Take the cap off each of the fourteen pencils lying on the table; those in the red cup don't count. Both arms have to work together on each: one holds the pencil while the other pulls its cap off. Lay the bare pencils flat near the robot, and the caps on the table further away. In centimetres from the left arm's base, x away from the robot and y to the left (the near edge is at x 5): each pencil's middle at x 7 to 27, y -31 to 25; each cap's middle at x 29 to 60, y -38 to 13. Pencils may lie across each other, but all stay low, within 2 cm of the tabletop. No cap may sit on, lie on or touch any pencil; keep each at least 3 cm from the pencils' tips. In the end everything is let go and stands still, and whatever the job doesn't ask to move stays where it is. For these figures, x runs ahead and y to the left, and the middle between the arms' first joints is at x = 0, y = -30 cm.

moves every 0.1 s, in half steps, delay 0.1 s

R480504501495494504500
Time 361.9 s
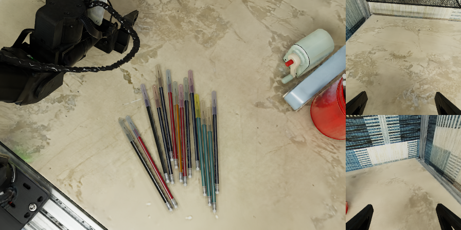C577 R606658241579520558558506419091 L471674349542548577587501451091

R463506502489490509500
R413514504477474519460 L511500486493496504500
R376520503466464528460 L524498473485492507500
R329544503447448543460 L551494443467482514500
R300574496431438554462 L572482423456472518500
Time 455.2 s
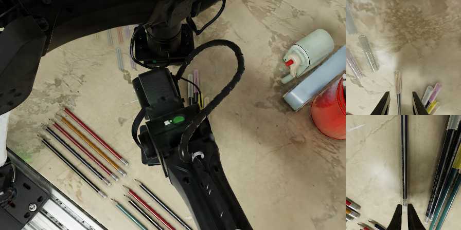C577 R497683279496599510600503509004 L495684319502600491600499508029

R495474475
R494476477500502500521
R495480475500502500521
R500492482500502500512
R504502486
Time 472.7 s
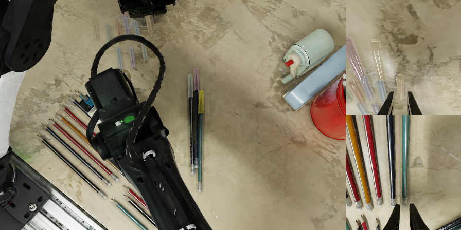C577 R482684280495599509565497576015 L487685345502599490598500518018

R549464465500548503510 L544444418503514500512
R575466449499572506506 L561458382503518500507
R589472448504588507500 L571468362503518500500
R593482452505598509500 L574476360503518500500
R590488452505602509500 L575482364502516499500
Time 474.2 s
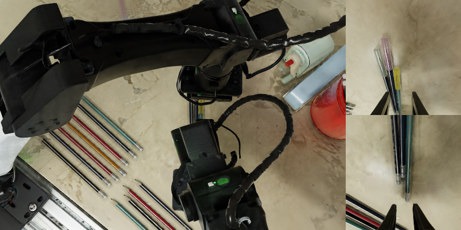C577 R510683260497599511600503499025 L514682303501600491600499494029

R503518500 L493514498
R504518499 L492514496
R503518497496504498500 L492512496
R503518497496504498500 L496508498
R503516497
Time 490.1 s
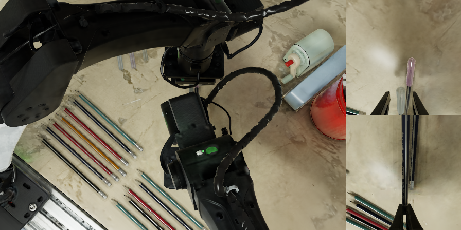C577 R507680269498600509600502500006 L507684311500600491600500499013

R500484503 L500500503500500500488
R501484504 L499500506500500500492
R499486506 L499498524500500500492
R499486506 L502498540500500500492
R500484497 L501498558
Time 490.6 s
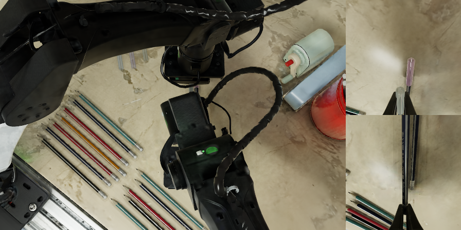C577 R507680269497599510600503499006 L508683312500600492600500498009

R500486487 L498502567
R502488477502488499495 L484504562498496501492
R505492468500480497495 L472510554498494504492
R513496446501450494495 L453514559497492505492
R520500429504424492495 L445514571497488505492
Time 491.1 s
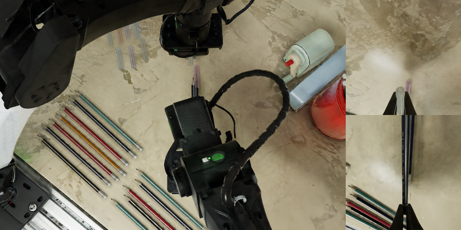C577 R509677263497600509599502510006 L504682327502600492600498505009

R529504412504400489495 L439514583497484503492
R530504411507384489495 L439512589498484501492
R526516424508388491495 L446520576497486503492
R523530437508396491495 L455528562497490503492
R515546465506424495495 L474538534497496503492
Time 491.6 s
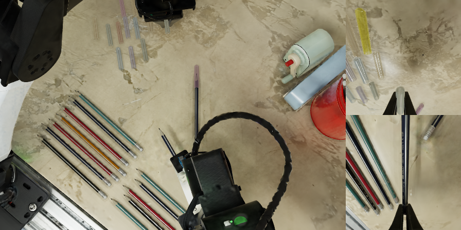C577 R516679245497600508577497564006 L493683345503600492598498518009

R507554486505448496495 L484544515
R501550504506470498495 L497542503
R498548510506482498495 L501542502
R499542506502490499514 L499540498498502501514
R501536502499492498509 L497536497498502501510
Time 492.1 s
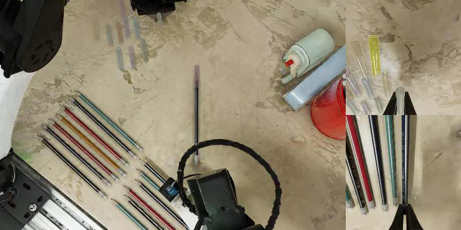C577 R516685245496599512566494575012 L492687346503600492598498518015

R503514497497494497507 L496512495498502501507
R503496495496496498500 L497490497
R501476502496504498500 L503462487
R497454513497510500500 L509436480500504503500
R488456546498538504511 L529440450500512500512
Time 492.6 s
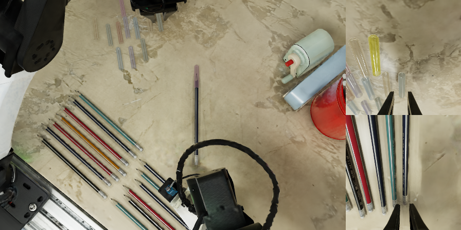C577 R516683245497599511566494575015 L492684346502600491598499518018

R483470568497564505511 L547452418500518500512
R480494589492590509506 L561468385500522500507
R478518596485608510500 L568478369500524500500
R481526590485610510500 L562488377500520500500
R480524583488608510500 L559494392502516499500
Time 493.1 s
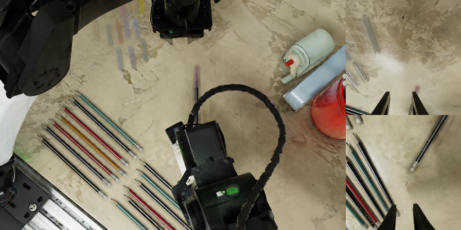C577 R510677265496599514594499535025 L505679325500599490600500500029

R490532554488582507500 L541504430502508499500
R500542531488560505500 L528512459
R508552509488536502500 L517520486
R508554501490520500500 L509528498
R504544502494510499500 L507528499
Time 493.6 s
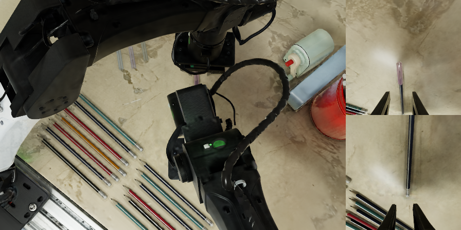C577 R509680273497599512600503499025 L512681315500600490600499495029

R504540502494504499500 L504526499
R502538499494502499500 L502524499
R502538496493502498500 L499524498
R502536496493502498500 L496524498
R502536496493500498500 L495522497
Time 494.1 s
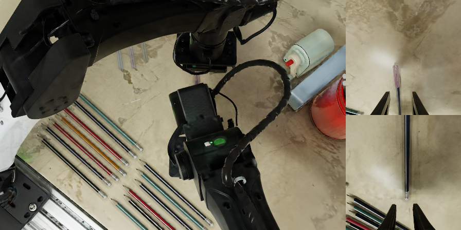C577 R509681273497599513600503498025 L512681316501600491600498495029

R502536496493500498500 L495522497
R501530494 L497518497
R502518496 L499514498
R500506497 L500508500
hold
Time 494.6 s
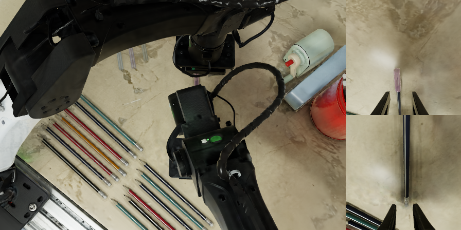C577 R509685273498599510600502497025 L512684315500600491600500496029

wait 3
R502504499
R504508499
R504516499498502501500
R506522501
R504522502
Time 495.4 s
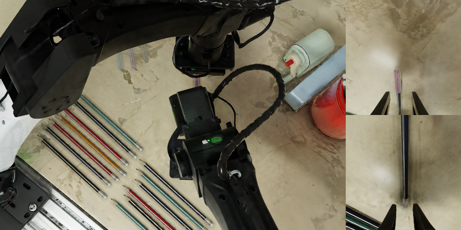C577 R510687272498600509600502497025 L512684315500600491600500496029

R501522502
R500516503
R498514504
R498514504503500500475
R498514504503500500475
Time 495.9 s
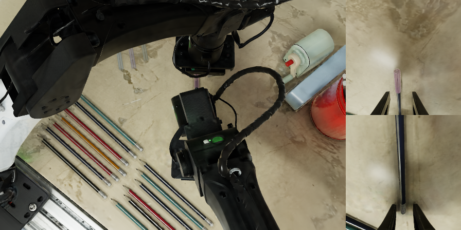C577 R511688273499600509600501496010 L512684315500600491600500496029

R496494498501500502491
R496474495501500502495
R496442493501500502495
R497410490501500502495
R495396491
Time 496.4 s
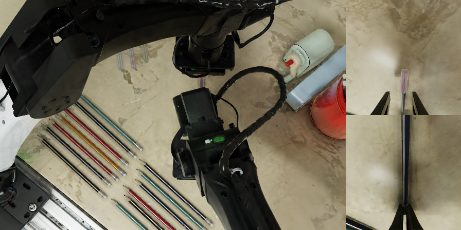C577 R511687272500600507600501496006 L512684315500600491600500496029

R493392495505500503495
R493422501508500504495
R494456499505500503495
R495488507
R494506515
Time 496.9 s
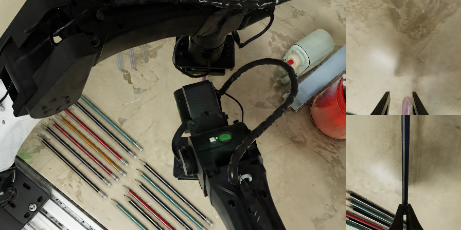C577 R511679272499600508600501495006 L512684315500600491600499496029

R496506514
R496506511
R495504507
R495502504
R497502503
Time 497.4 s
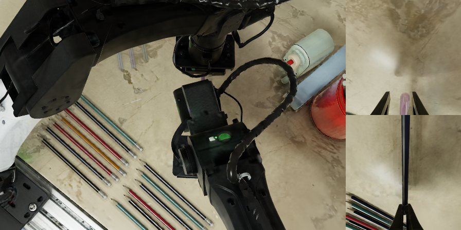C577 R511679273498600510600502495006 L512684315500600491600499496029

hold
hold
hold
hold
R500494500 L500500500500502500471
R500490500 L500500500500502500471
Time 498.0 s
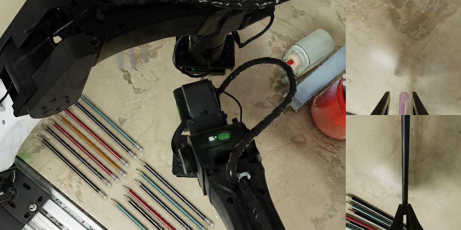C577 R510680273497599510600503496006 L512684315500600491600499496011

R500490500 L500500503500502500488
R501490502 L499500506500500500492
R501490502 L501500523500500500492
R501490502 L503498542500500500492
R502488496 L504496556
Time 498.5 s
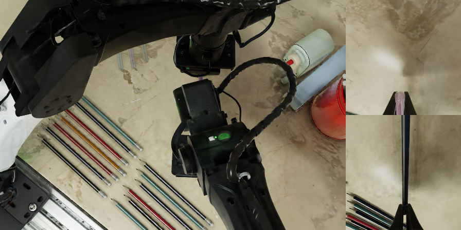C577 R510680273497599510600503495006 L513684317499600491600500495009

R500484490 L500496567
R502484480502490499495 L486494565500494497492
R504484471502480499495 L476496556500492500492
R513484443502452496495 L459496554498488501492
R518476431506426495495 L451496563500484500492
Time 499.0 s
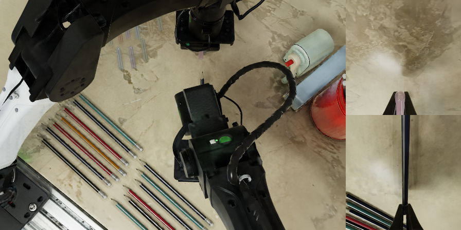C577 R512682268499600506600501502006 L511683329501600491600499500009

R525468420511402494495 L443500572500480500492
R528468423516388495495 L440500578500478500492
R527484429516388495495 L445508571500480500492
R526502437515392493495 L453516562500484500492
R516522463512416495495 L469526541500490500492
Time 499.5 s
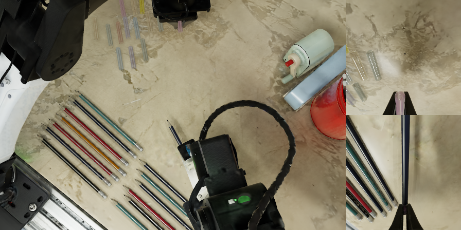C577 R518682248498600505578498562006 L499684344501600491599500516009

R511532486513440497495 L483532527
R504532507513464500495 L494532515
R500530516513480500495 L499534508
R498518517511490501514 L498530504502500499514
R500512513508494501509 L498524504500500500509
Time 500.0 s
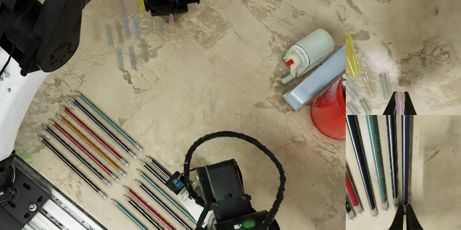C577 R519688247497600509565495575012 L497688346502600491598500518015

R501494504504496499507 L498504504500500500507
R503478503 L497488503
R506448501 L490456498
R507420499503500500500 L485428491
R525394495506508501536 L471408477500500497532
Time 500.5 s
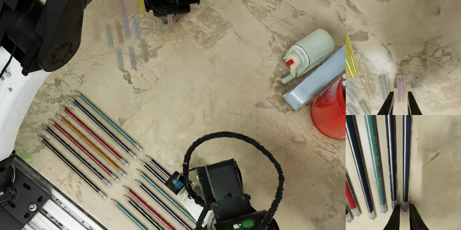C577 R519685247498600508565495576015 L497687346500599490598501518018

R544384485506516501536 L463384468502500496532
R564404468500524500519 L456384461505500493518
R571426457497526500500 L452402454503500495500
R560454459496524501500 L455442457
R546470465497520500500 L465472467
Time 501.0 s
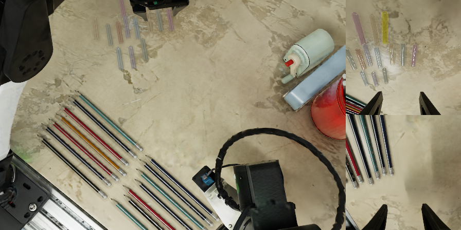C577 R530669244499599511575494565050 L491670339502600491598500518049

R522482477500512500500 L478488479
R509488482 L487488490
R504490486 L496482498503502495500
R503492487 L498478501505502493500
R503490487 L498478501505500493500
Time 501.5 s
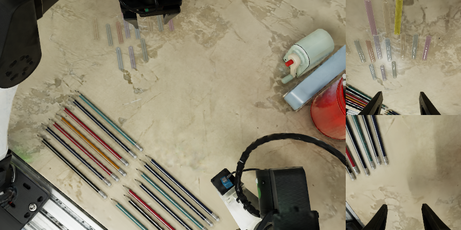C577 R533668243499599510578494562050 L488672336499599489598503517049

R502492490 L498478501505500493500
R502494496 L498480501505500493500
L498488501
hold
L500504503
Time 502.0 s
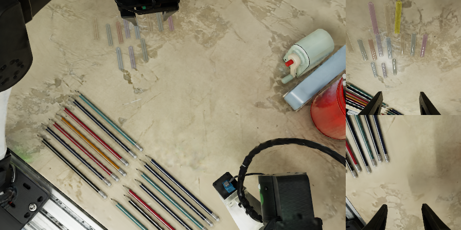C577 R533667241499599511579494561050 L488668337502600492599499517049

L501506502
L502504499
L502504499
L499504498
L499504498
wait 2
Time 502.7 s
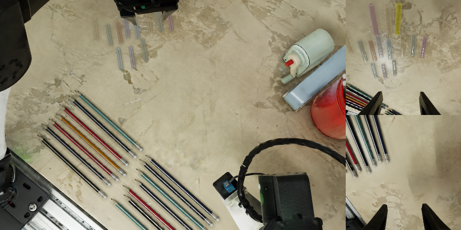C577 R533667241499599511579494561050 L488669337502600492599499517049

hold
hold
hold
hold
hold
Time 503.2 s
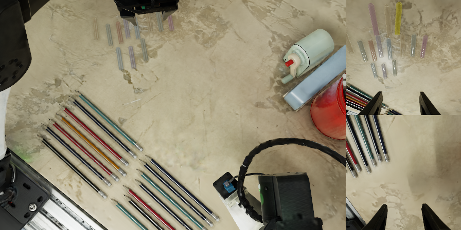C577 R533667241499599511579494561050 L488669337502600492599499517049

hold
hold
hold
hold
hold
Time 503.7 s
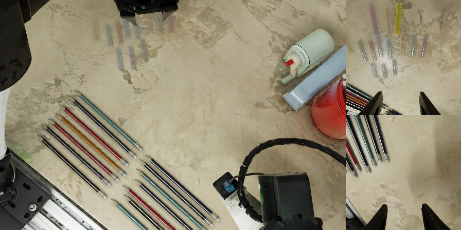C577 R533667241499599511579494561050 L488669337502600492599499517049

hold
hold
hold
hold
hold
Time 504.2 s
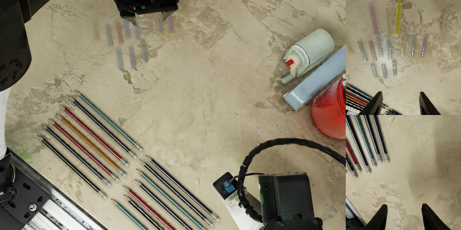C577 R533667241499599511579494561050 L488669337502600492599499517050

done
